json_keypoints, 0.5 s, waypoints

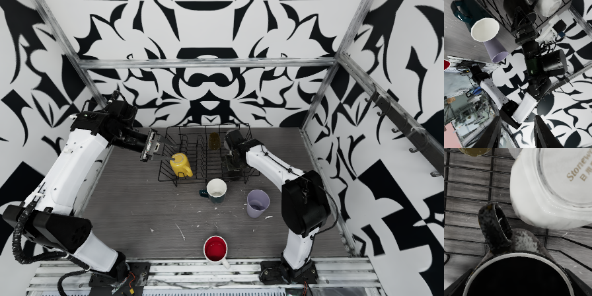R 402 -128 105, 36 6 -93, 18 -98 1, 94. L 305 98 333, 1 -87 -49, 80 -29 53, 34. Camera -52 -56 802, 62 -1 -78, -1 -100 1
{"right": {"points": [358.2, -135.1, 216.8, 391.7, -72.4, 104.6, 412.0, -184.4, 105.8]}, "left": {"points": [304.2, 202.6, 392.2, 326.6, 90.3, 347.2, 283.3, 106.2, 318.5]}}

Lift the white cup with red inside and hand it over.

{"right": {"points": [338.5, -135.2, 286.9, 371.5, -71.5, 174.8, 392.1, -184.8, 175.6]}, "left": {"points": [303.5, 202.5, 392.3, 325.8, 90.2, 347.2, 282.8, 106.1, 318.8]}}
